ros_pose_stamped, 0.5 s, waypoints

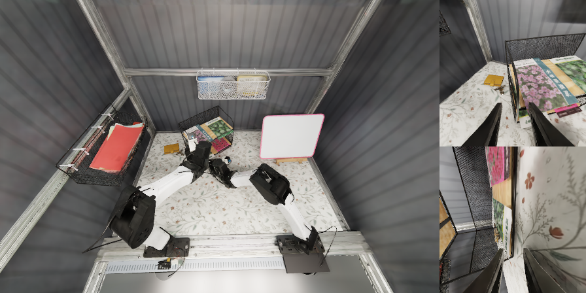R 442 127 25, 74 52 -43, -35 -25 -90, 29. L 432 202 210, 86 38 -34, 40 -92 -2, 41. Camera -50 62 797, 63 -1 -78, -2 -100 -1
right_pose: {position: {x: 0.4416, y: 0.1265, z: 0.0253}, orientation: {x: -0.751, y: 0.387, z: -0.249, w: 0.474}}
right_gripper: {position: 0.0293}
left_pose: {position: {x: 0.4317, y: 0.2024, z: 0.2105}, orientation: {x: -0.802, y: -0.161, z: -0.562, w: 0.123}}
left_gripper: {position: 0.0410}

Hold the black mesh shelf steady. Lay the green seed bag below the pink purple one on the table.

right_pose: {position: {x: 0.4723, y: 0.1413, z: 0.0236}, orientation: {x: -0.752, y: 0.385, z: -0.250, w: 0.474}}
right_gripper: {position: 0.0282}
left_pose: {position: {x: 0.4489, y: 0.2028, z: 0.2162}, orientation: {x: -0.799, y: -0.156, z: -0.571, w: 0.109}}
left_gripper: {position: 0.0000}
